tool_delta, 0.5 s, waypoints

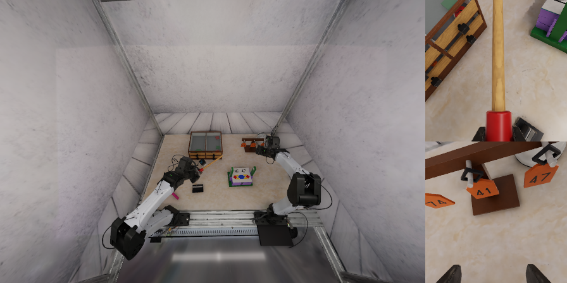R 367 748 543, -6 78 63, 96 21 -17, 59. L -88 720 358, 46 73 50, 60 15 -78, 20. Camera 902, 0 76 65, 100 0 0

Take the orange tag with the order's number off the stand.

R559562564494515469501 L500501500500498500490
